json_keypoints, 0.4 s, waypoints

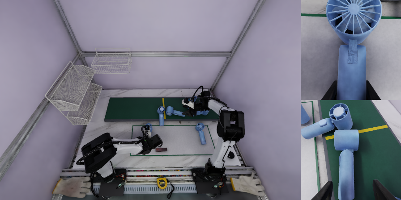R 424 -212 101, 24 72 -66, 96 -26 6, 62. L 214 66 29, 56 -7 -82, -2 -100 7, 34. Camera -118 64 894, 63 -1 -78, -1 -100 1
{"right": {"points": [395.7, -297.4, 180.0, 384.6, -200.8, 98.7, 463.7, -222.3, 103.8]}, "left": {"points": [146.1, 73.8, 127.9, 213.2, 38.5, 31.0, 214.4, 92.8, 27.3]}}

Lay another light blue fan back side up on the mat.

{"right": {"points": [390.9, -297.1, 179.2, 376.2, -199.5, 99.7, 455.0, -220.6, 101.0]}, "left": {"points": [145.4, 83.7, 121.6, 215.2, 64.3, 23.9, 215.0, 104.8, 24.1]}}
